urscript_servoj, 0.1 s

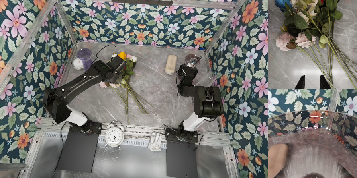R joints 3 95 35 46 22 5, 444 -349 149, 92 -33 -22, -34 -94 2, 71. L joints -39 81 75 -64 -15 -37, 269 142 193, 41 1 -91, 1 -100 -1, 24. Camera -183 -6 946, 46 3 -89, 8 -100 1
servoj([0.0507, 1.6622, 0.6088, 0.8097, 0.3814, 0.0827]) # right
rq_move(64) # right
servoj([-0.6743, 1.4190, 1.3010, -1.1125, -0.2687, -0.6542]) # left
rq_move(189) # left

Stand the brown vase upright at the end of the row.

servoj([0.0469, 1.6488, 0.5926, 0.8463, 0.3950, 0.0919]) # right
rq_move(176) # right
rq_move(191) # left
